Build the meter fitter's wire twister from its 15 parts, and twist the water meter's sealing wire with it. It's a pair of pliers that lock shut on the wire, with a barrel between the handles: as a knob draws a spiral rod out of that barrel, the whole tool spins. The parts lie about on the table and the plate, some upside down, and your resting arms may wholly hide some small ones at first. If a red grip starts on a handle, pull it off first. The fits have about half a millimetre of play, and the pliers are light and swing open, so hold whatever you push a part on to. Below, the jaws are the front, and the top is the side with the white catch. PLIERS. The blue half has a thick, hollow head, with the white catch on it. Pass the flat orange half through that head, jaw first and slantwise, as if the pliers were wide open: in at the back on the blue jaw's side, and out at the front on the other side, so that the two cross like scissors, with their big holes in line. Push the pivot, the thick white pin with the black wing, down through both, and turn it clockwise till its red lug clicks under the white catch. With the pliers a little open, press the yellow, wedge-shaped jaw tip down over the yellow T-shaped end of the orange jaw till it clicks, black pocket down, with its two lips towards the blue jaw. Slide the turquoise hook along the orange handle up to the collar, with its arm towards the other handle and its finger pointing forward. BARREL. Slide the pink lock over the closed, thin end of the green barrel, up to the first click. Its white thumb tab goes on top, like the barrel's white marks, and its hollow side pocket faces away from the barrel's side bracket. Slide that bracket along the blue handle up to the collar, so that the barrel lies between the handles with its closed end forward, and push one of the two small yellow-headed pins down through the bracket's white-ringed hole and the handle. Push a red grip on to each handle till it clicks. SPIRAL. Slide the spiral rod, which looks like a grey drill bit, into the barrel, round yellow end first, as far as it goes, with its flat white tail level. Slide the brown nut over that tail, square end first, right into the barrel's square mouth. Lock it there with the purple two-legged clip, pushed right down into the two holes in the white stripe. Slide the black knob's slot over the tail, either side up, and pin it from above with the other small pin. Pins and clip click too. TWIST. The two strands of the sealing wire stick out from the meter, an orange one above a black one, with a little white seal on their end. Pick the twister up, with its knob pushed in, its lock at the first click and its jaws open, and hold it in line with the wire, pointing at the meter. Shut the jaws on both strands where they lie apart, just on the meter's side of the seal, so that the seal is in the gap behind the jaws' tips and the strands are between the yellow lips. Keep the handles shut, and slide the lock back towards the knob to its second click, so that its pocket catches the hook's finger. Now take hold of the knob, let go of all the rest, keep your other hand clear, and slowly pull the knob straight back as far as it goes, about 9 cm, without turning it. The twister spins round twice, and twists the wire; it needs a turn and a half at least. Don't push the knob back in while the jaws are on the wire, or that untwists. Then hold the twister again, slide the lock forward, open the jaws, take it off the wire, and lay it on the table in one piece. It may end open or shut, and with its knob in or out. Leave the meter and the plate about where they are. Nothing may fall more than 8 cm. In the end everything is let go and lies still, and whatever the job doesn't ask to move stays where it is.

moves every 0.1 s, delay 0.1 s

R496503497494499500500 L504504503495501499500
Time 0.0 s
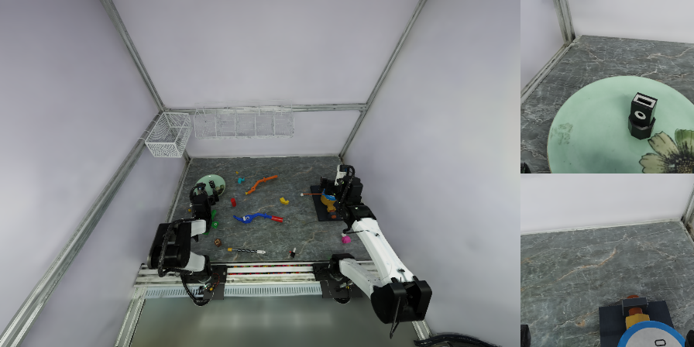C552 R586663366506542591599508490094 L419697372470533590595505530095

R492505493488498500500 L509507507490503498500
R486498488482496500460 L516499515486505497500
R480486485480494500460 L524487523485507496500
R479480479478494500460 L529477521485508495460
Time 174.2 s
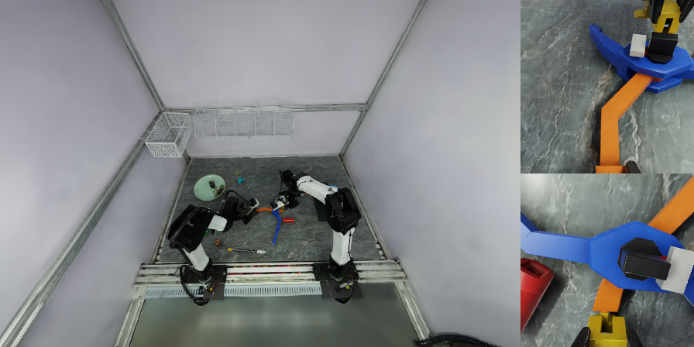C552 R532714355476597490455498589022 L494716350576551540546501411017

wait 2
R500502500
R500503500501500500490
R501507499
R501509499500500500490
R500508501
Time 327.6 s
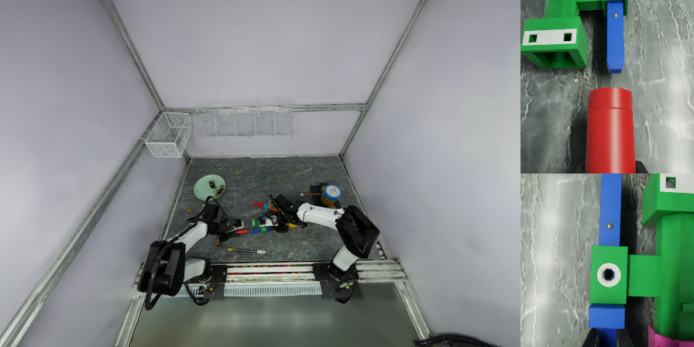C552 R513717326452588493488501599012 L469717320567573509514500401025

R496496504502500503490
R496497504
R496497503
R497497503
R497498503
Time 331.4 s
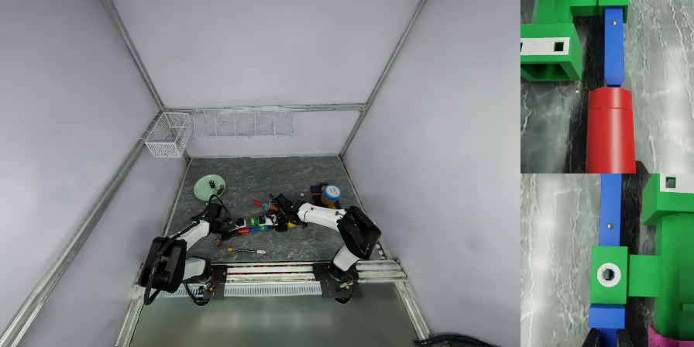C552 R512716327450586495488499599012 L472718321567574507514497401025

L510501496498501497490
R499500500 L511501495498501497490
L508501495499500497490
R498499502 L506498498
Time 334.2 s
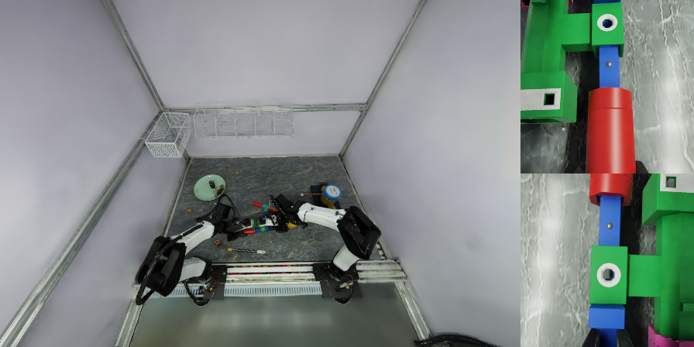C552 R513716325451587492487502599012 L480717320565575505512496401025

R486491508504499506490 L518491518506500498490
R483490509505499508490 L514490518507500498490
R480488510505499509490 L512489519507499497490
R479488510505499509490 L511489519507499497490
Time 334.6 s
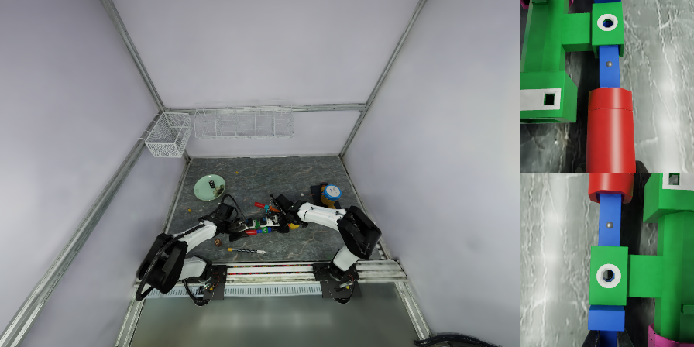C552 R514717325453588491488503599012 L482717319565576504512495401025

R479488510505499510490 L511489518507499497490
R479488509505499510490 L511489518507499497490
R479488509505499510490 L511489518507499497490
R479488509505499510490 L511489518507500497490
R479488509505499510490 L510489518507500497490
R479488509505499510490 L510489518507500497490
R479488509505499510490 L510489518507500497490
R479488509505499510490 L511489518507500497490
R479488509505499510490 L511489518507500497490
R500500500500500500490 L500500500500500500490
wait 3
R498499500 L506497501500499497490
R496498500500500502490 L512494501501498494490
R495497501 L514494504501498494490
R493496502501499503490 L516493507502499495490
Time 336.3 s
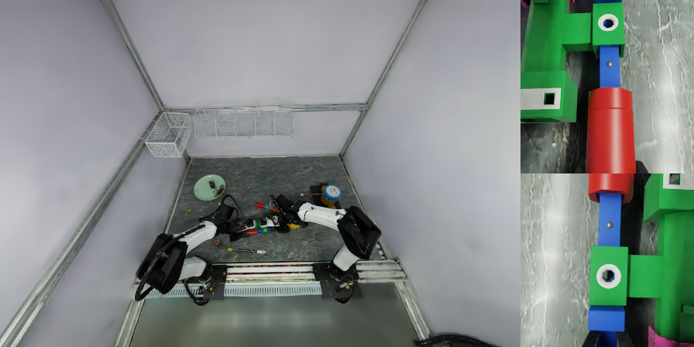C552 R515717324454589491487504599012 L482718319565576504513494401025

R491495504502499504490 L518490511504500495490
R490494504502500505490 L520488513505500494490
R488494506503500506490 L518488514505500494490
R486493506503500506490 L517487515506500494490
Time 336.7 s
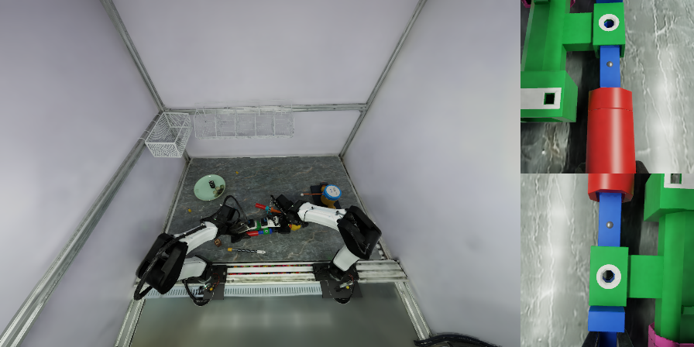C552 R516717324456589489487506599012 L484718318565576503514493401025

R485493506503499507490 L516487515506500494490
R485493506503499507490 L515487515506500494490
R485492506503499507490 L515487515506501494490
R485492506503499507490 L515487515506501494490
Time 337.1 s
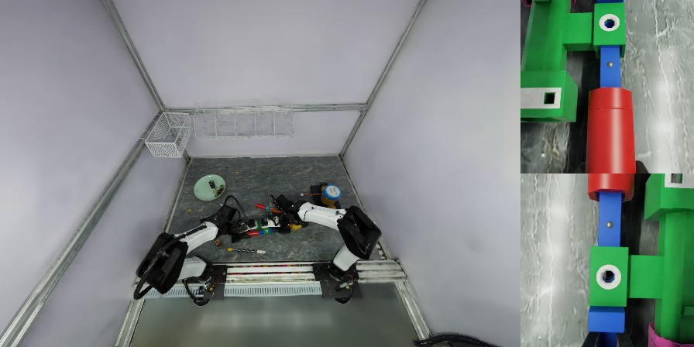C552 R517717324457590490487505599012 L484718318565576504514493401025

R485492506503499507490 L515487515506501494490
R484492506503499507490 L515487514506501494490
R484492506503500507490 L515487514506501494490
R484492506503500507490 L515487514506501494490
R484492506503499508490 L514487514506501494490
R484492506503499507490 L514487514506501494490
R484492506503499507490 L514487514506501494490
R500500500500500500490 L500500500500500500490
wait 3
R499499501502500500490 L503496502503500496490
R499498501503500500490 L505492504505501492490
R497495502505500500490 L506491504507501491490
R496493503506500501490 L507489505508501490490
R498493504507501501490 L506490506509501491490
R497492504507501502490 L506489506509501491490
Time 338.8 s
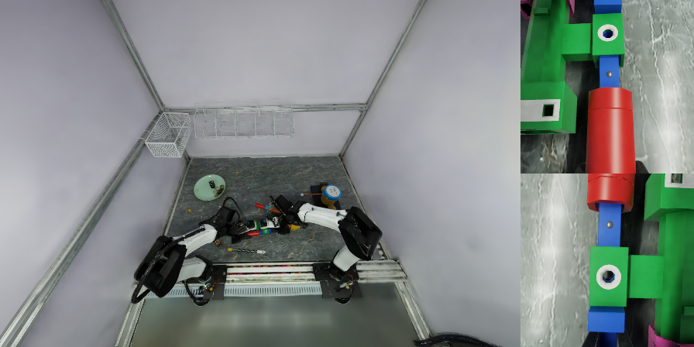C552 R515716323456590492486502599012 L485717317568573507514496401025

R496492504506501503490 L507490505506501492490
R494493504504501504490 L508492505504501494490
R494494504503501504490 L510490507504501497490
R494494504503501504490 L510487509504500499490
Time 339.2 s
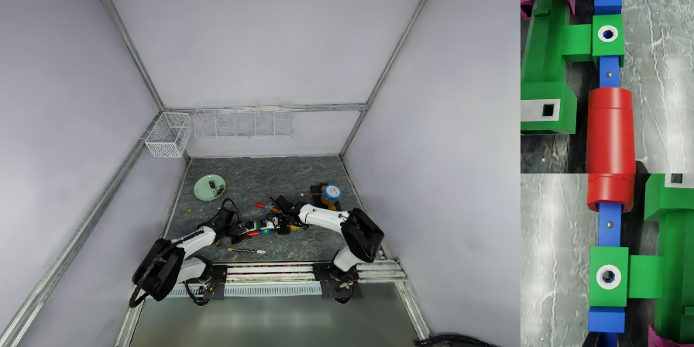C552 R515716323457590494486500599012 L485717317569571508514498401025

R494494504503500504490 L512486510504501499490
R494494505503501504490 L513485511504501499490
R494494505503501504490 L512489510504501496490
R494495505503501504490 L511492508504501493490
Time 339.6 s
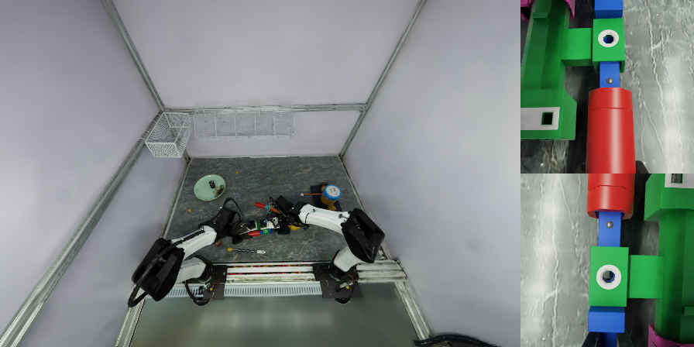C552 R515715323457590494486500599012 L486716317568573508514498401025

R495496505503500504490 L510494508504501492490
R496496504503500503490 L509496507503501492490
R495496503502500503490 L510494508503501493490
R495495503502500503490 L512491508503501495490
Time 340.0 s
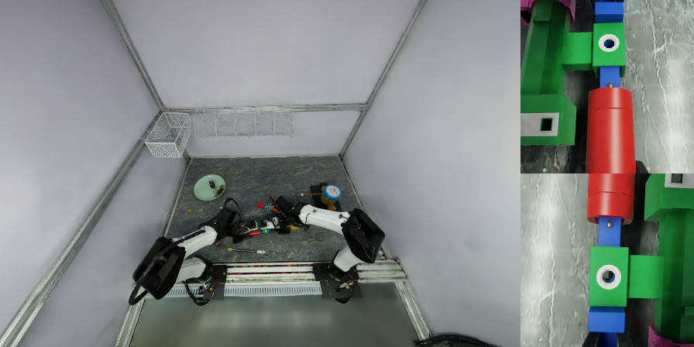C552 R515716323457590495486499599012 L487717318569572509514499401025

R494495503501500503490 L511491507503501495490
R494494503501500503490 L511490507503501495490
R494494503501500503490 L510490508503501495490
R494495503501500503490 L510490508503501495490
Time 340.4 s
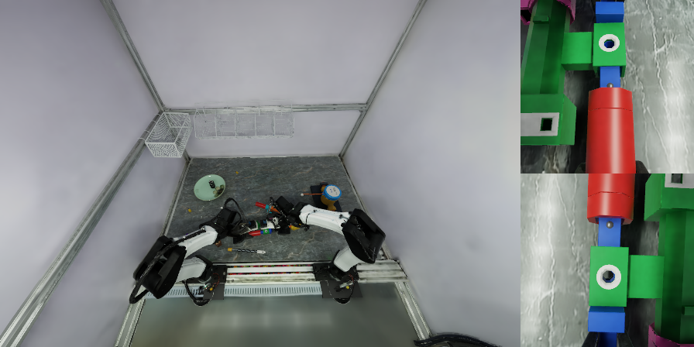C552 R516716323457590496487498599012 L487717318569572509514498401025

R494495503501500503490 L510490508503501495490
R494495503501500503490 L510490508503501495490
R494495503501500503490 L510490508503501495490
R494495502501499503490 L509490507504501495490
R494495502501499504490 L509490507504502496490
R494495502501499504490 L508490506504502496490
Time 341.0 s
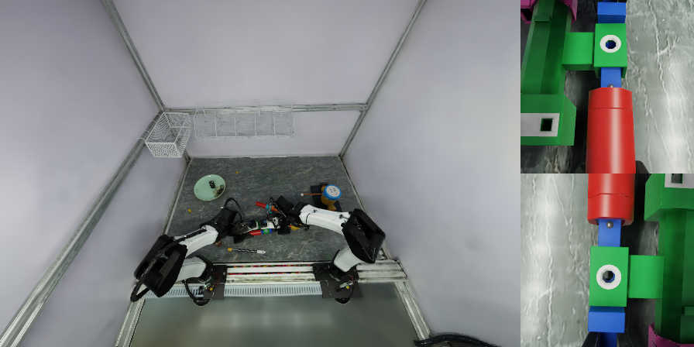C552 R516716324457590496487498599012 L487717318569572509515498401025

R493495501501499504490 L508490506504502496490
R493496501501498504490 L507491505504502496490
R493496501501498504490 L507491505503502496490
R493496501501498504490 L507491505503502496490
R493496501501498504490 L507491505504502496490
R493496501501498504490 L507491505504502496490
R493496501501498504490 L507491505503502496490
R493496501501498504490 L507491504503502496490
R493496500501498504490 L507491505504502496490
R493496500501498504490 L507491504503502496490
R493496500501498504490 L507491504503502496490
R492496504501498503490 L506491507504502496490
R491496507500498503490 L505491510504503496490
R489495514500498503490 L503490517504503496490
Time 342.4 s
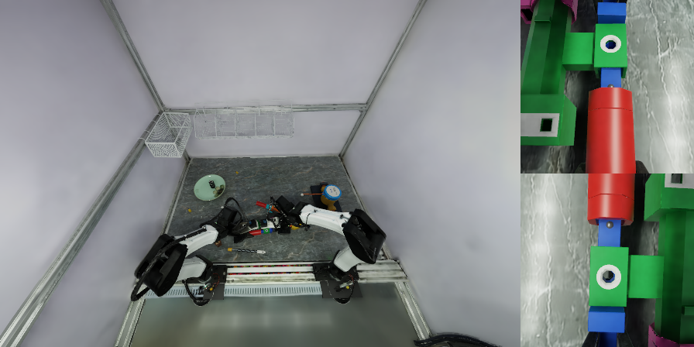C552 R516715324457590497488498599012 L488717319569572509514498401025

R487494521500497503490 L501490523503503496490
R484495524500497503490 L498490526503502496490
R483497522499496503490 L497492523501502497490
R485498513498496503490 L498493514500502497490
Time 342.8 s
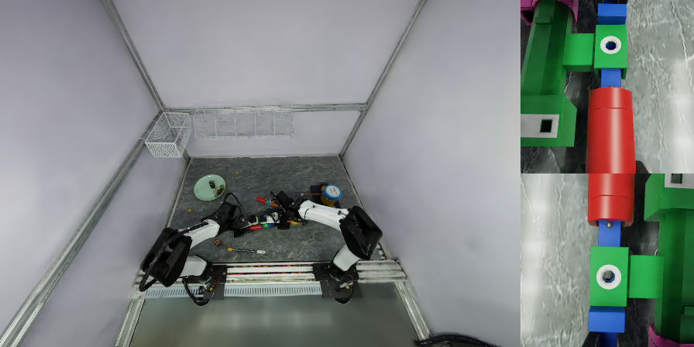C552 R515714332457590499489496599012 L487716327570571511514502401025

R486499510498496503490 L499494511499502497490
R486500507497496503490 L500494508499502497490
R486501506497496503490 L500495507498502496490
R486501505496496503490 L500495506498502496490
